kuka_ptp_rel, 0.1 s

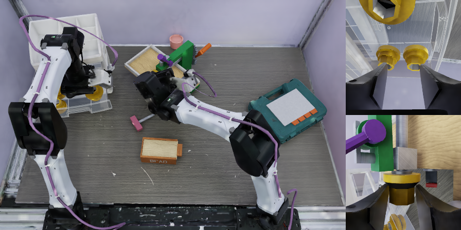R joints 50 117 93 -15 48 96, 436 57 181, 90 -8 -43, -43 -39 -82, 38. L joints -1 116 110 -79 -4 86, 409 341 161, 10 6 -99, -99 -4 -10, 47. Camera -153 4 980, 49 -1 -87, -1 -100 0

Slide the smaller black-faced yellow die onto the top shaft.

R: PTP_REL {A1 -0.06, A2 0.02, A3 0.06, A4 -0.08, A5 -0.07, A6 0.06}
R: GRIP(36.5)
L: GRIP(46.2)
